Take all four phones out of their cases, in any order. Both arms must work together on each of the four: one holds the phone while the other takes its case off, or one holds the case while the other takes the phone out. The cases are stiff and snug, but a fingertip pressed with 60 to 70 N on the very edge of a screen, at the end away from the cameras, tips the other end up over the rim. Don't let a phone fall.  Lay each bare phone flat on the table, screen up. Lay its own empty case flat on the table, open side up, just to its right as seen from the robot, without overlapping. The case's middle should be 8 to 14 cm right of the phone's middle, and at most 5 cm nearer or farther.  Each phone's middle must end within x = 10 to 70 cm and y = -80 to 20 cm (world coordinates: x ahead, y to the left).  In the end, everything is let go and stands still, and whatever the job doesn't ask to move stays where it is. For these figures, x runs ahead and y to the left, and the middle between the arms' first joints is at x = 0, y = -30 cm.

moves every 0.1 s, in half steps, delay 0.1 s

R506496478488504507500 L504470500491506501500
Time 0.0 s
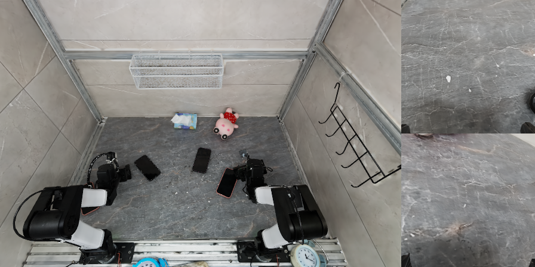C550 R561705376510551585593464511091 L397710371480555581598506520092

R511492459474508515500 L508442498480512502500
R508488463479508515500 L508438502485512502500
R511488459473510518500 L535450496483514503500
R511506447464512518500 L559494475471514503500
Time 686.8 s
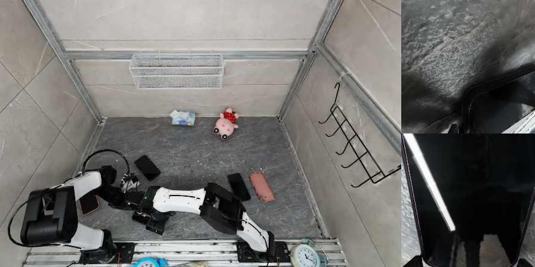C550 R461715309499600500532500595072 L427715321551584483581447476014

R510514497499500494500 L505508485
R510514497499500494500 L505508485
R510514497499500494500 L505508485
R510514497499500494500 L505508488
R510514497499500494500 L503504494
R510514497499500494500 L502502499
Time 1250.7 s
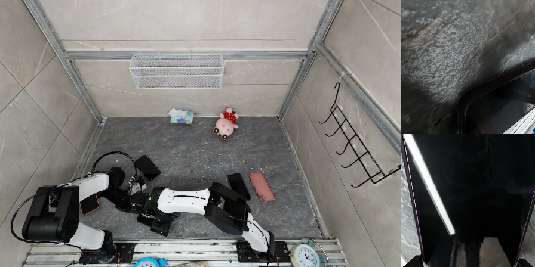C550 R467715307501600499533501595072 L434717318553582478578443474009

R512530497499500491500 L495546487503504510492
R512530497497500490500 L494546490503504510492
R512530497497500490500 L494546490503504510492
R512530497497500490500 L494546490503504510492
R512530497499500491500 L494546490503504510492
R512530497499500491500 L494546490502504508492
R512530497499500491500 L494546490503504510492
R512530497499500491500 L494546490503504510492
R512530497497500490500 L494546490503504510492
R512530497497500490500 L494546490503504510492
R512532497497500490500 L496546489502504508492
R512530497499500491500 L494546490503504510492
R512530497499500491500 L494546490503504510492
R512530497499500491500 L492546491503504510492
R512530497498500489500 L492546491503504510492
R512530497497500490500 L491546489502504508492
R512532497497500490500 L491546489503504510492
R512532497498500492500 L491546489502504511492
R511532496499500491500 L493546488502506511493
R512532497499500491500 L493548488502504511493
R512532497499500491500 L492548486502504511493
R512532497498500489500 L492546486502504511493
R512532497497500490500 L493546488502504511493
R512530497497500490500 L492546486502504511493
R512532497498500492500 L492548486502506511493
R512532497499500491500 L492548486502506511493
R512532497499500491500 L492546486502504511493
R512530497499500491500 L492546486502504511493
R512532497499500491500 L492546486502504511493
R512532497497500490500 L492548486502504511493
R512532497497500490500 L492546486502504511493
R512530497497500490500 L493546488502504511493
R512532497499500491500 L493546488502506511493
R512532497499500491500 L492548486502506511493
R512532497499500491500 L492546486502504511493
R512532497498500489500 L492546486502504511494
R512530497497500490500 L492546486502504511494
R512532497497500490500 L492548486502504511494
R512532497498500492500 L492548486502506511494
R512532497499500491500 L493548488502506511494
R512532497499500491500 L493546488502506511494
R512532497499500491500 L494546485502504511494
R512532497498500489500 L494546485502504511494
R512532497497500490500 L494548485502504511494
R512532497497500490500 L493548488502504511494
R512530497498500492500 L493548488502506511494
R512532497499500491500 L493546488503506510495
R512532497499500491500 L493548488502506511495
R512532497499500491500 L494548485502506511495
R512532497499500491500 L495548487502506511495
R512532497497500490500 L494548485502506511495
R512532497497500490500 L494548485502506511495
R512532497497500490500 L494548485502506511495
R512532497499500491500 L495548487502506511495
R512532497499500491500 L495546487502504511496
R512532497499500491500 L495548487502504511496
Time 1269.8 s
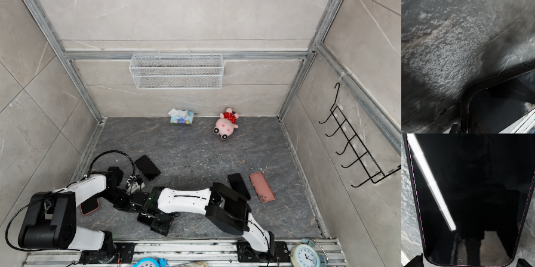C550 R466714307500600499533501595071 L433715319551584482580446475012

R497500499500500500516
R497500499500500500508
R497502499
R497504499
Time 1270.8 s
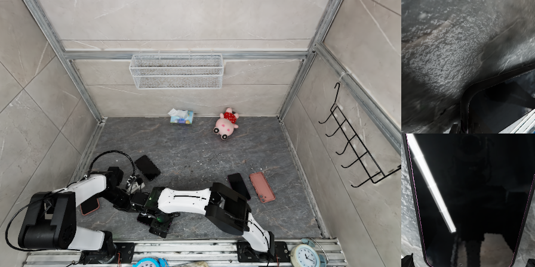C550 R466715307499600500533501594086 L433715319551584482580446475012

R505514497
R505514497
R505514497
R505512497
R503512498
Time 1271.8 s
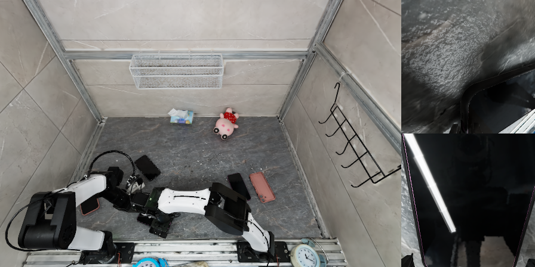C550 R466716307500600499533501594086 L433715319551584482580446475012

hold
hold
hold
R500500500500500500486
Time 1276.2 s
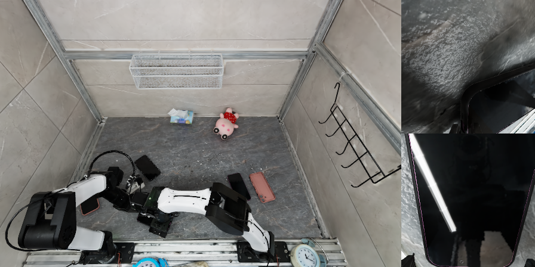C550 R466714307500600500533501594084 L433715319551584482580446475012

R500502500500500500487
R500502500499500498492
hold
hold
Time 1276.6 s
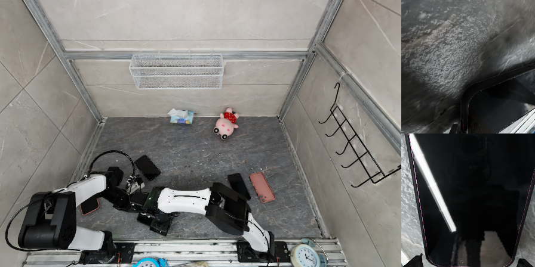C550 R466714307499600500533501594072 L433715319551584482580446475012

hold
R502504499
R502504499
R502504499
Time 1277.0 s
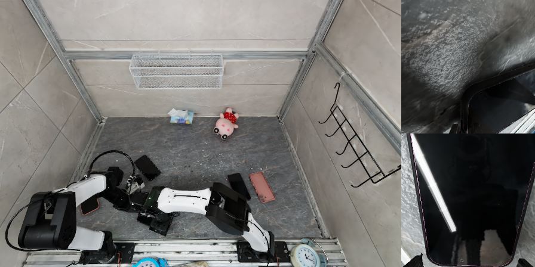C550 R466713307500600500533501594072 L433715319551584482580446475012

R502506499
R502506499
R500506500
R500506500
R500506500
R502506499
R502506499
R502506499
R502506499
R500504500
hold
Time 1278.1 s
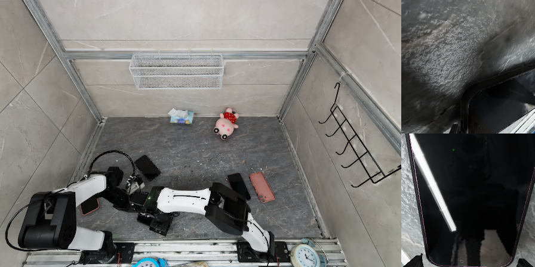C550 R466714307500600499533501594072 L433715319551584482580446475012

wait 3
R500502500
R500506500
R500510500
R500512500
R506518499
R511522498500500496500
R512524497
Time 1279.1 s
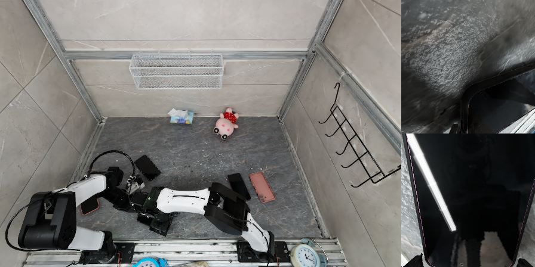C550 R466715307501600499533501594072 L433715319551584482580446475012

R514524496499500494500
R516528495498500492500
R518532494497500490500
R518532494497500490500
R518532494498500492500
R519530496498500492500
R519530496498500492500
R519530496498500492500
R519530496498500492500
R519530496498500492500
R519530496498500492500
R519530496498500492500 L504500502
R519530496498500492500 L506498503497500499500
R519530496498500492500 L506500503
R519530496498500492500 L505502504
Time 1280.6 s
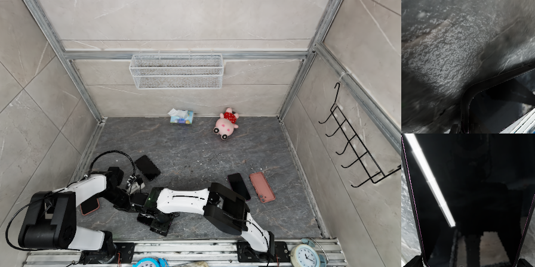C550 R466715307501600499533500594072 L433715318551584481580446475012

R519530496498500492500 L504500507
R519530496498500492500 L502498508
R519530496498500492500 L502498508
R519530496498500492500 L503498510
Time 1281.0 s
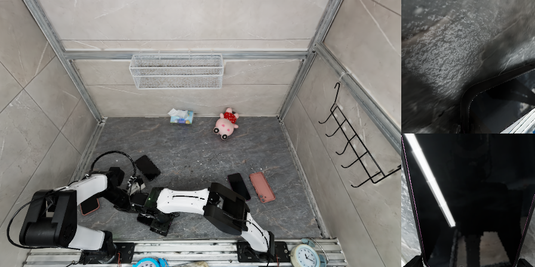C550 R466715307501600499533500594072 L433716318551584480580446476012

R519530496498500492500 L503498510
R519530496498500492500 L503498510
R519530496498500492500 L503496510
R519530496498500492500 L502496508
R519530496498500492500 L503498505
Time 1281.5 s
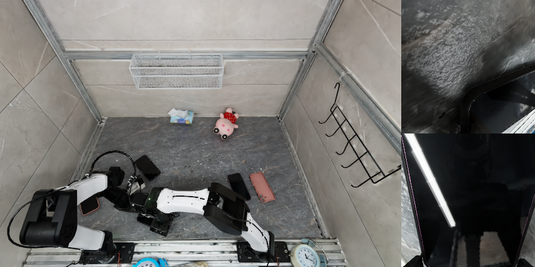C550 R466715307501600499533500594072 L433716319551584480580446476012

R519530496498500492500
R519530496498500492500
R519530496498500492500
R519530496498500492500
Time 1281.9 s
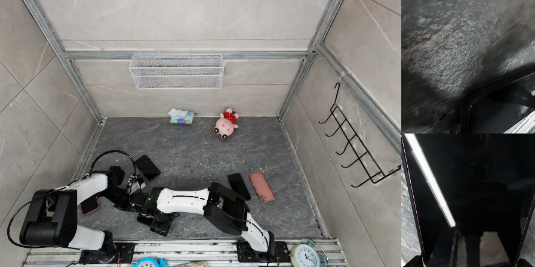C550 R466715307501600499533501594072 L434716319551584481580446476012

R519530496498500492500 L502496499
R519530496498500492500 L501492497
R519530496498500492500 L501494497
R519530496498500492500 L501498497
R519530496498500492500
R519530496498500492500
R519530496498500492500
R519530496498500492500
R519530496498500492500
R519530496498500492500
R519530496498500492500
R519530496498500492500
R519530496498500492500
R519530496498500492500
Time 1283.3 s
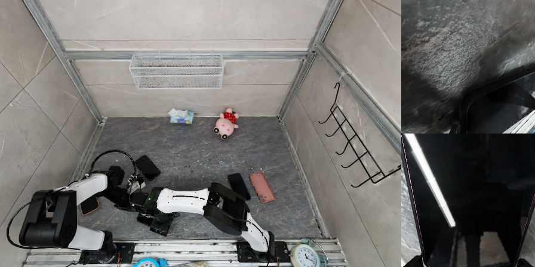C550 R466715307501600499533501594072 L434715319551584481580446475012

R519530496498500492500
R519530496498500492500
R519530496498500492500
R519530496498500492500
R519530496498500492500 L501504495
R519530496498500492500 L504506491496502500500
R519530496498500492500 L503510489493502500500
R519530496498500492500 L502510492493502500500
R519530496498500492500 L502514487490502499500
R519530496498500492500 L503514485488502500500
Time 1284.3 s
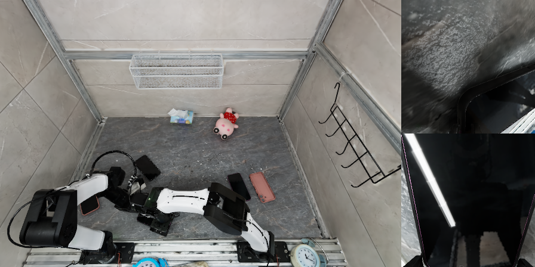C550 R466715307501600499533501594072 L434716318551583479580445476012

R519530496498500492500 L503516477488504500500
R519530496498500492500 L503516470487504501500
R519530496498500492500 L504518475489504502500
R519530496498500492500 L503520477491504501500
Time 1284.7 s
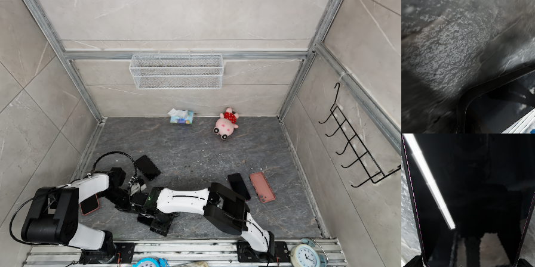C550 R466715307501600499533501594072 L434717318551583478580444477012

R519530496499500491500 L502526480494506501500
R519530496499500491500 L504532484497506502500
R519530496498500492500 L505538485498508504500
R518530494498500492500 L505542488499508503500
R518530494498500492500 L505548488502510503500
R518530494498500492500 L506552490504510502500
R518530494498500492500 L507550496506510503500
R519530496498500492500 L505550497506510503500
R519530496498500492500 L505548497506510503500
R519530496498500492500 L506548499506510503500
R519530496498500492500 L505548497506510503500
R519530496498500492500 L505548497506510503500
R519530496498500492500 L505548497506510503500
R519530496498500492500 L505548497506510503500
R519530496499500491500 L506548499506508503500
R519530496499500491500 L505548497505508504489
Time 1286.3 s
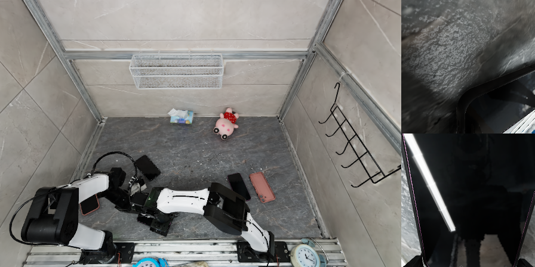C550 R466715307501600499533501594072 L434717318551583478579444476012

R519530496498500492500 L505548497505508504489
R518530494498500492500 L503544498505510504490
R518530494498500492500 L503548489500508504491
R519530496498500492500 L503544498505508504491
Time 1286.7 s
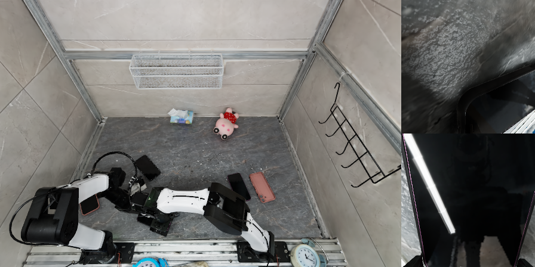C550 R466715307501600499533501594072 L434717318551583479579444475010

R519530496498500492500 L503544498505508504491
R519530496498500492500 L503544498505508504491
R519530496498500492500 L503544498505508504491
R519530496498500492500 L503544498505506504491
R519530496498500492500 L503544498505506504492
R519530496498500492500 L503544498505506504492
R519530496498500492500 L503544498505506504492
R519530496499500491500 L503544498505508504492
R519530496499500491500 L503544498505508504492
R519530496498500492500 L503544498505506504492
R518530494498500492500 L503544498505506504492
R518530494498500492500 L503544498505506504492
R519530496498500492500 L503544498505508504492
R518530494498500492500 L503544498505508504492
R519530496498500492500 L503544498505508504492
R519530496498500492500 L503544498505506504492
R519530496498500492500 L503544498505506504492
R519530496498500492500 L505544497505506504492
R519530496498500492500 L505544497505508504492
R519530496498500492500 L505544497505508504492
R519530496499500491500 L505544497505508504492
R519530496499500491500 L505544497505508504493
R519530496498500492500 L505544497503508505493
R518530494498500492500 L505544497502508503493
R518530494498500492500 L505544497504506502493
R519530496498500492500 L505544497504508502493
R519530496498500492500 L505544497502508503493
R519530496498500492500 L505544497502508503493
R519530496498500492500 L505544497502506503493
R519530496498500492500 L505544497505506504493
R519530496498500492500 L505544497505506504493
R519530496498500492500 L505544497504508502493
R519530496498500492500 L505544497502508503493
R519530496499500491500 L505544497502508503493
R519530496499500491500 L505544497504506502493
R519530496498500492500 L505544497504506502494
R518530494498500492500 L505544497504506502494
R518530494497500490500 L505544497504506502494
R519530496498500492500 L505544497504508502494
R519530496498500492500 L505544497504508502494
R519530496498500492500 L505544497504506502494
R519530496498500492500 L505544497504506502494
R519530496498500492500 L505544497502506503494
R519530496498500492500 L505544497502506503494
R519530496499500491500 L505544497504506502494
R519530496499500491500 L505544497504508502494
R519530496498500492500 L505544497504508502495
R518530494498500492500 L505544497504508502495
R518530494497500490500 L505544497504506502495
R519530496498500492500 L507544496504506502495
R519530496498500492500 L507544496502506503495
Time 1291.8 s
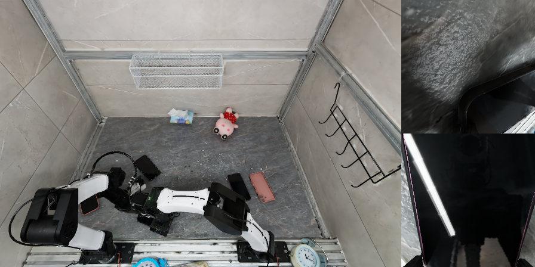C550 R466715307501600499533501594072 L434716318551584479580445474005

R519530496498500492500 L505544497502506503495
R519530496498500492500 L505544497504508502495
R519530496498500492500 L507544496504508502495
R519530496499500491500 L507544496504508502495
R519530496499500491500 L507544496504506502495
R519530496498500492500 L507544496502506503495
R518530494498500492500 L507544496504508502496
R518530494498500492500 L507544496504508502496
R519530496498500492500 L507544496504508502496
R519530496498500492500 L507544496504508502496
R519530496498500492500 L507544496504508502496
R519532496498500492500 L507544496504506502496
R519530496498500492500 L507544496504506502496
R519532496498500492500 L507546496502508503496
R519530496498500492500 L507546496504508502496
R519530496498500492500 L507544496504508502496
R519532496499500491500 L507546496504508502496
R519530496499500491500 L507546496502508503496
R519530496498500492500 L507546496502506503496
R518530494497500490500 L507546496504506502497
R518530494497500490500 L507546496504508502497
R519530496498500492500 L507546496504508502497
R519530496498500492500 L507546496504508502497
R519530496498500492495 L507546496504506502497
R519532496499500491495 L507546496504506502497
R519532496499500491495 L507546496504508502497
R518532494498500492508 L507546496504508502497
